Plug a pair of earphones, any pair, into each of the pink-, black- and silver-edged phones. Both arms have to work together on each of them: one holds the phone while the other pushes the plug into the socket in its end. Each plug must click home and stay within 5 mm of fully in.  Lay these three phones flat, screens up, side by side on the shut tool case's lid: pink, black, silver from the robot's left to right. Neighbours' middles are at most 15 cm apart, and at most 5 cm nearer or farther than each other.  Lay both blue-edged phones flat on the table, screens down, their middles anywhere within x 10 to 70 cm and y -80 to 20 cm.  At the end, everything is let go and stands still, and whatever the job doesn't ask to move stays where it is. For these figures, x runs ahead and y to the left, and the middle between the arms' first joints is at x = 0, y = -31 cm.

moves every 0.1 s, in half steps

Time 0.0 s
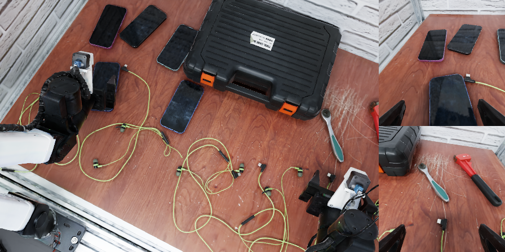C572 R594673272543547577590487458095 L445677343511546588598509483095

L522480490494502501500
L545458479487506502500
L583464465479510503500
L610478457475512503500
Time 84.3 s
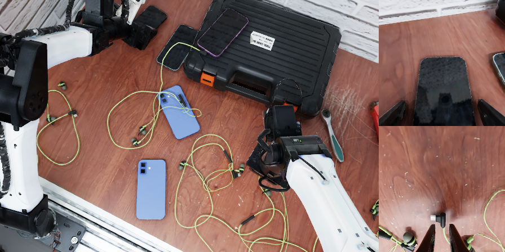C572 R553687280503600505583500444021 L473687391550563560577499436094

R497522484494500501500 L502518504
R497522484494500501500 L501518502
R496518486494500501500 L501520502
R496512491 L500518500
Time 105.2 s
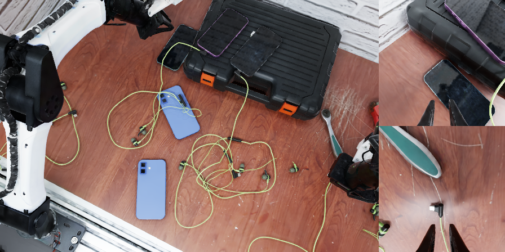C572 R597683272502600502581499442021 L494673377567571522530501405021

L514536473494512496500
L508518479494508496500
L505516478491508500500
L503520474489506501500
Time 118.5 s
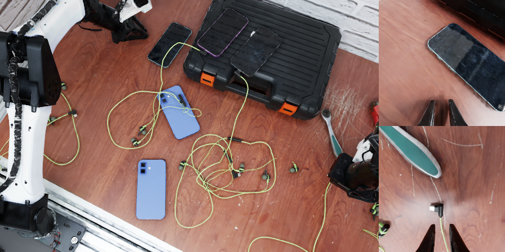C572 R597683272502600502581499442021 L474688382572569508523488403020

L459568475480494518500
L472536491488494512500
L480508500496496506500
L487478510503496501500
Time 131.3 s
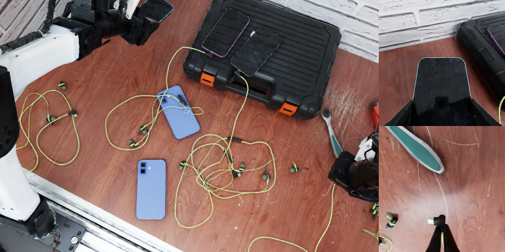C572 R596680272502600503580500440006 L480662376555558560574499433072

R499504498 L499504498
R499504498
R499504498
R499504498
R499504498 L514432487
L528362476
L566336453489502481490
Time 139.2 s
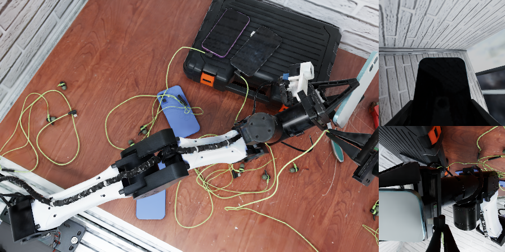C572 R572635289442550564448538423006 L587628309577444529441419499072

R503498507
R504496509
R503496505
R504496505
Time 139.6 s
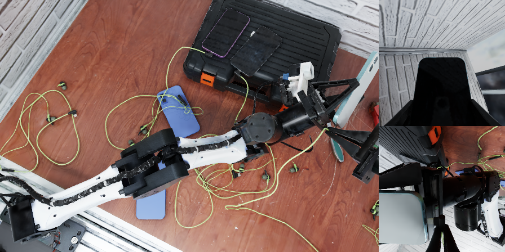C572 R572635290441550564448537423006 L587628309577444529441419499072

R505498502
R505498502
R505498502
R505498502
R505498502
R504498503
R503498501
hold
R504494505 L500502496
R507492510 L498504490
R515482517510500493495 L503510474501504502490
R520470524519502489495 L509518463504508503490
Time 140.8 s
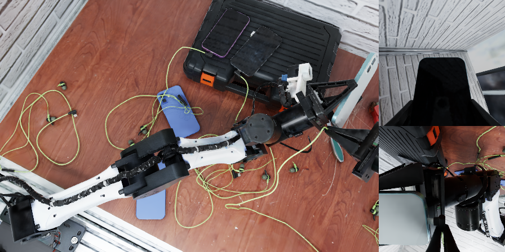C572 R572636291440551562448535422006 L587629310578444529442419499072

R531450532531502481495 L516518444504514503490
R539434541541504474495 L520520426506518504490
R547422548547504469495 L526528410506522504490
R556410553554506465495 L530534395507526506490
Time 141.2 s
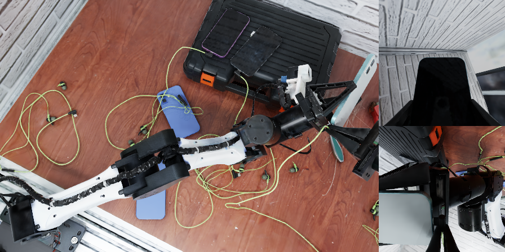C572 R573635291441550563448536422006 L587630309577444529441419500072

R556406553556506465495 L533538392510528506490
R558400557560506463495 L536540384511530508490
R558400557560506463495 L534540384511530508490
R558400557558506464495 L534540384511530508490
R558400557558506464495 L534540384511530508490
R558400557558506464495 L534540384511530508490
R558400557560506463495 L534540384511530508490
R558400557558506464495 L534540384511530508490
R560400556558506464495 L534540384511530508490
R560400556558506464495 L534540384511530508490
R540430538541504474495 L524524424509520505490
R522460523524502486495 L512508464506510504490
R510476511514500493495 L504498485505504502490
R498492496502500499495 L497490508504498500490
R499492498 L498490505
R499492498 L499490503
R499492498504500498514 L501490497
R499492498504500498508 L500490496
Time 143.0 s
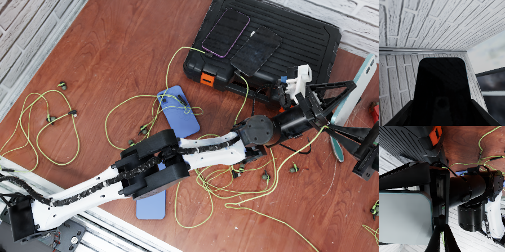C572 R573635291441550563448536422012 L587630309577444530441419500072

R499490498504500498505 L500490496
R503490501 L500490496
R502492499 L501490497
R501492497 L501490497
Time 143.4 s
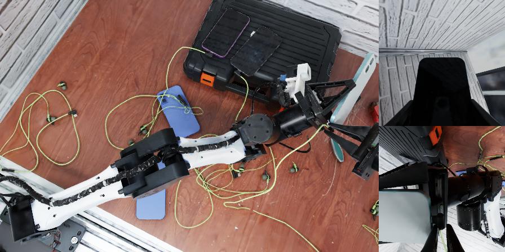C572 R573635292441550563449536422013 L587630310577444530442419499072

R501492497 L501490497
R501492497 L501492497
R501492497 L499492498
R514484487 L499492498
R524476475 L499494498
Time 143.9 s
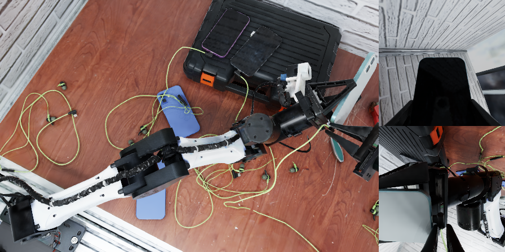C572 R573635291441550563449537423013 L586629310577444529442419498072

R538460458
R541446445
R525448417498494505500
R510460396494492507500 L500498504
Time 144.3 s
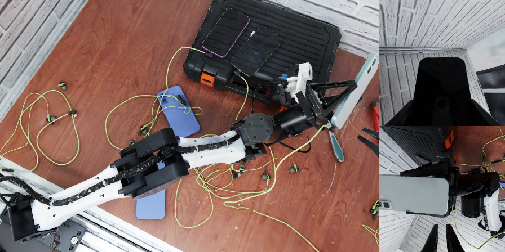C572 R584626284446550568447543427013 L587629309578444528442419498072

R491496396492492511500 L496440511505496511490
R480518410492490511500 L492382520512492525490
R471524443493490512500 L484394532526488550490
R471524467493490512500 L474428543539486563490
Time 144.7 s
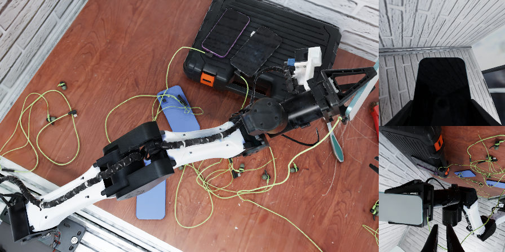C572 R585626273445550567448543426013 L585611309583450525451413491072

R476516482494492512500 L475508559545482581490
R481510487494494512500 L492594568544478597490
R481510489493496512500 L507668565541478611490
R481510489493496512500 L510696557540480616490
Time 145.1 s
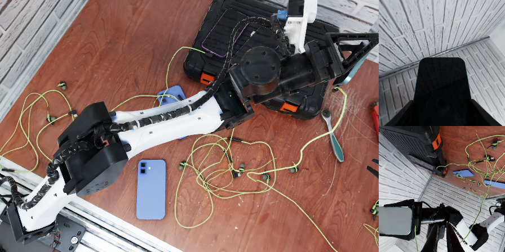C572 R584626272444550566450543425013 L579604318591469527479408466072

R485510492493498512500 L499702554541482615490
R488508494495498509500 L486690549543482610490
R495506498496500506500 L473672555547482604490
R497504499 L467654560550480600490
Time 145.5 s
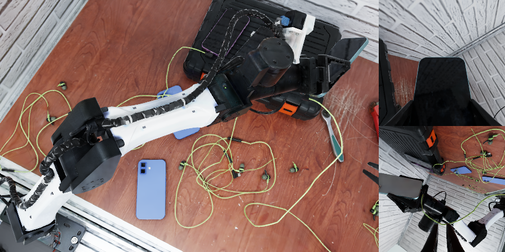C572 R583627271441549565449539424013 L578632324593519532534422447072

R501504502 L461638567554478596490
R501504502 L461646572555476598490
L460670574551476604490
R501504502 L457696573547474613490
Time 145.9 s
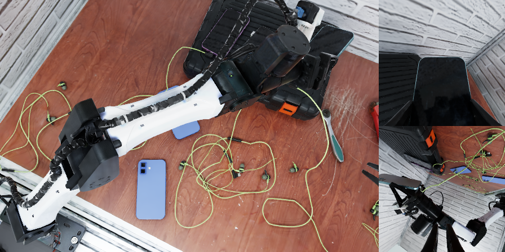C572 R582627271441549564449539424013 L575635332581534547558452434072

L459710568538476604490
L461706558530478592490
L470680539518484567490
L478648528509488547490
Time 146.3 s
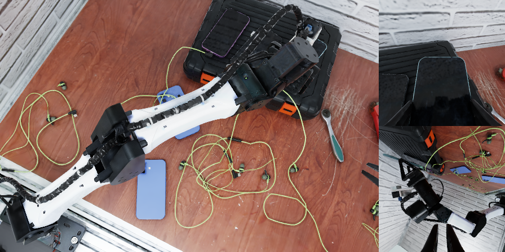C572 R582627271441549564448538423013 L571656341558553561576492435072

L481618516503492530490
L488596512502492519490
L490590511502494514490
L491598509500494513490
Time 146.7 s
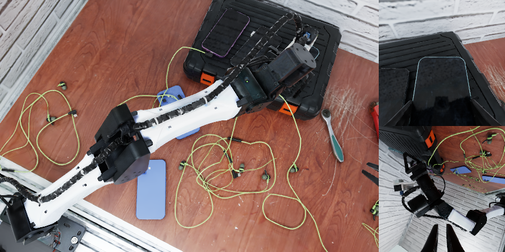C572 R582627271441549564448538424013 L570662342555555562576497435072

L491594509500494513490
L491580509499492512490
L493572508501492511490
L491574509501492511490
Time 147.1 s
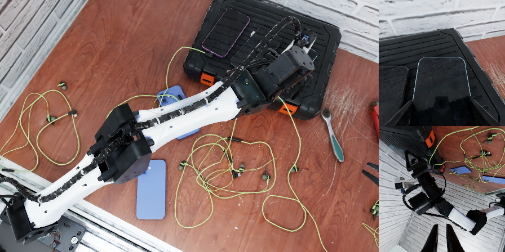C572 R582627271441549564448538424013 L570663342555555562576497435072

L491568509499492512514
L490564507499494512514
L492548506499494512513
L492538502497496512500
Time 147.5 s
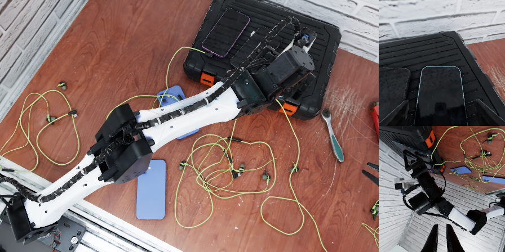C572 R582627271441549564448538424013 L571662343555553564577497436085

L490528502495496513500
L488530499494496516500
L482530495493496519500
L478532491491498522500
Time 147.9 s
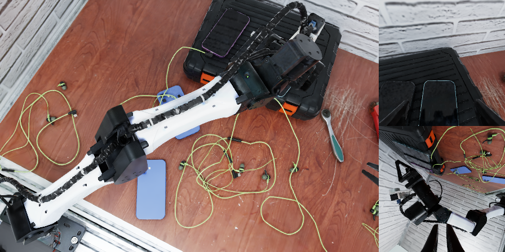C572 R582627271441549564448538424013 L571651343557548566577495436085

L467512476490498525500
L458478462491498522500
L434462430492498521500
L410434403492498517500
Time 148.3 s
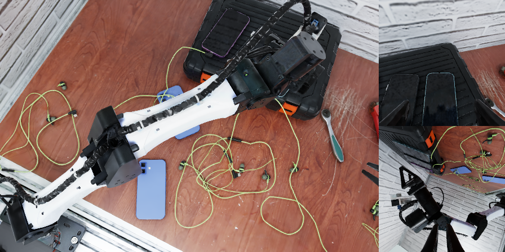C572 R582627271441549564448538424013 L568647339555553564577498436085

L398448391496496511500
L408466400
L427518426501492502500
L446560451498492505500
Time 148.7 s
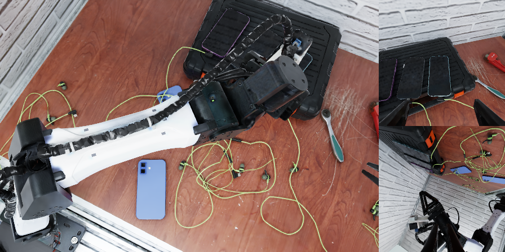C572 R582627271441549564448538424013 L552635319556554563575499434085

L471568481497492508500
L480556496495492509500
L488532503498492505500
L489526505498492505500
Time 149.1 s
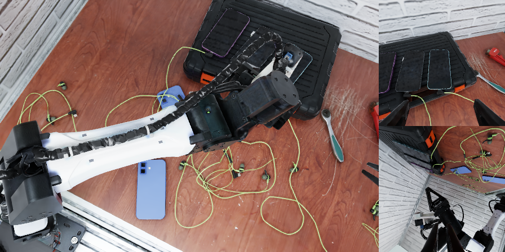C572 R582627271441549564448538424013 L550639317555554563576500435085

L488530503496494506500
L486532502497494508500
L487532502495494509500
L489528501497496508500
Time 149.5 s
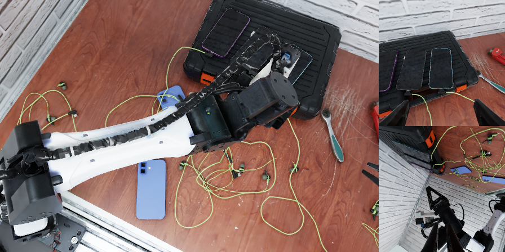C572 R582627271441549564448538424013 L550640318554554564577500436085

L494520501498498505500
L495518498498500505500
L496516497498500505500
L499512498
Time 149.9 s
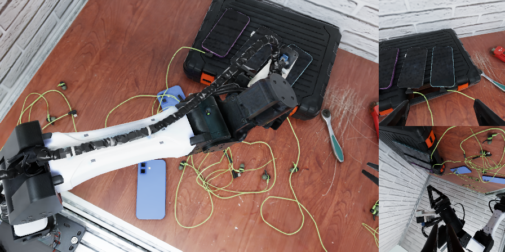C572 R582627271441549564448538424013 L549641318552556565578500437085

L500508500
L502506499
L502506499
L502504499
L502504499
L503504501
L503504501
L502504499
L503504501
L502504499
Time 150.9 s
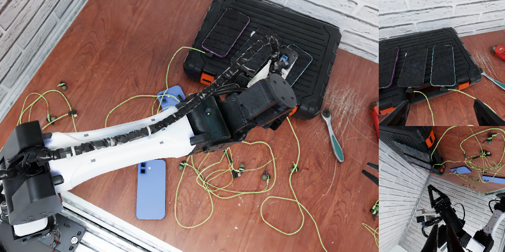C572 R582627271441549564448538424013 L549642318552556565578501437085

hold
hold
hold
hold
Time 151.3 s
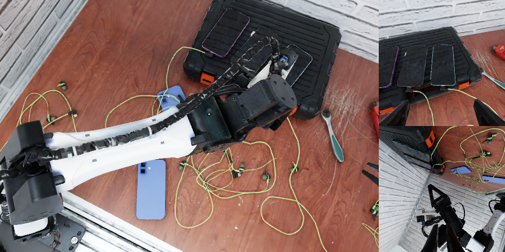C572 R583627271441549564448538424013 L549642318552556565578501437085

hold
hold
hold
hold
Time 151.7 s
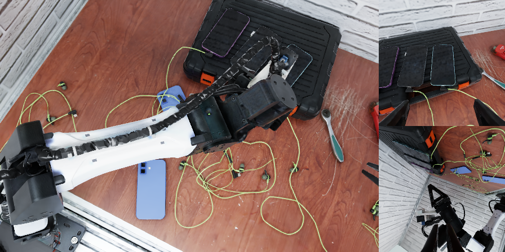C572 R583627271441549564448538424013 L549642318552556565578501437085

hold
hold
hold
hold
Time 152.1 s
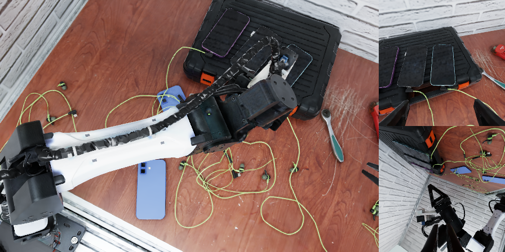C572 R583627271441549564448538424013 L549642318552556564578501437085

done
